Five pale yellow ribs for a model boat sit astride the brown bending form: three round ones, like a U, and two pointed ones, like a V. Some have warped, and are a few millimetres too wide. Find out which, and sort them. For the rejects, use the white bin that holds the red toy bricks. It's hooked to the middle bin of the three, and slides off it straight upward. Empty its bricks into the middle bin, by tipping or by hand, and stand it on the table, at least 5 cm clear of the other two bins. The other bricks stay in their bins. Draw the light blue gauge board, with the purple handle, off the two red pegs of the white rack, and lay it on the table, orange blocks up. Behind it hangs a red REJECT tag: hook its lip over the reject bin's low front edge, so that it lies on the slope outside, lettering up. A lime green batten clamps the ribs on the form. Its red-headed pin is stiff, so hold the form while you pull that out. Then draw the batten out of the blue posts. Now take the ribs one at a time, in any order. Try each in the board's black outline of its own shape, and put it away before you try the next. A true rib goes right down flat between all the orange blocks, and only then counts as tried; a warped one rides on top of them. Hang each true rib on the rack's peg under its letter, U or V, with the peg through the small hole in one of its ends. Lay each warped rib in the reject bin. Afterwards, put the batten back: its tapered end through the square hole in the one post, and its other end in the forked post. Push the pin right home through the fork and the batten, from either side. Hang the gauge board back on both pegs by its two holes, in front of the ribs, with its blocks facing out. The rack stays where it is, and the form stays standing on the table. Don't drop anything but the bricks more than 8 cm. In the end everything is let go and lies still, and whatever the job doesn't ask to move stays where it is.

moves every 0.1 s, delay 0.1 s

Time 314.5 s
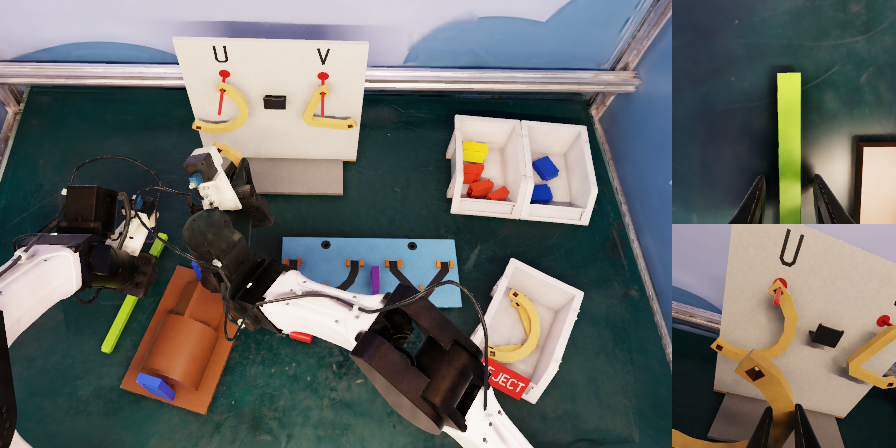C561 R470671372502506600595468500013 L427710342510594534596500472035

R501470517508499507490
R501473517507499507490
R502476517506499507490
R503478517506499506490
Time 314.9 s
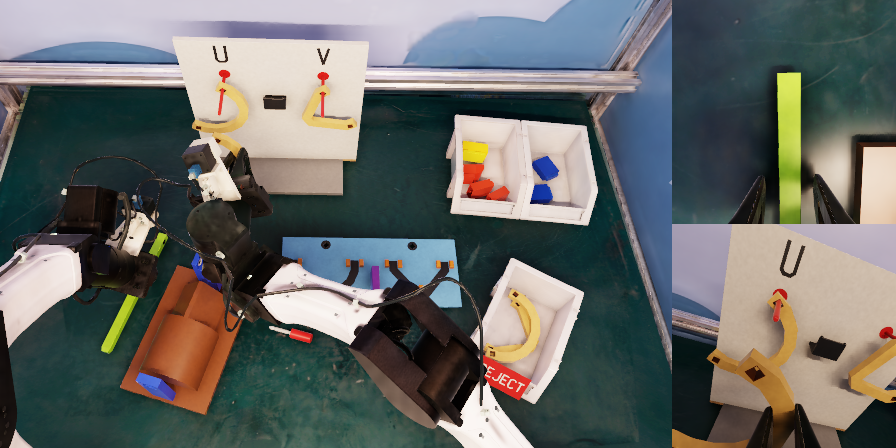C561 R469668375501504600595469500013 L427710342510594534596500472035

R503479514505500506490
R503480511505500506490
R502480509505500506490
R502480508504499505490
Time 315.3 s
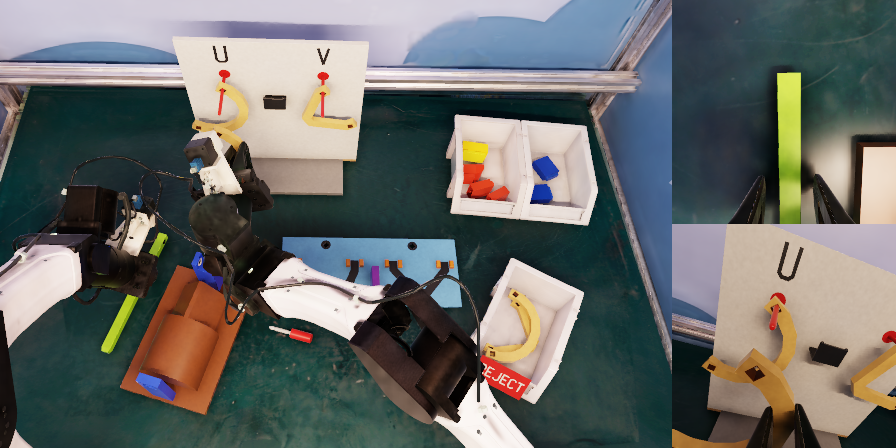C561 R469668377501503600595470500013 L427710342510594534596500472035

R502480508504499505490
R502480507504500505490
R503482506504500505490
R503487504503500504490
